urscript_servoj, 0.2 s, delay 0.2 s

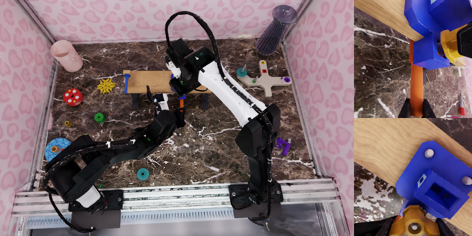R joints 34 122 119 -72 1 2, 389 -39 153, 18 14 -97, 53 -85 -2, 51. L joints -50 102 45 29 -14 -59, 326 -33 87, 71 -51 -49, -3 -71 70, 13. Camera 5 -2 879, 34 -1 -94, -4 -100 0
servoj([0.6001, 2.1302, 2.0764, -1.2560, 0.0156, 0.0357]) # right
rq_move(114) # right
servoj([-0.8742, 1.7847, 0.7860, 0.5007, -0.2365, -1.0368]) # left
rq_move(218) # left

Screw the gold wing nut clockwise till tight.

servoj([0.6451, 2.1595, 2.0921, -1.2883, 0.1380, 0.4834]) # right
rq_move(152) # right
rq_move(255) # left
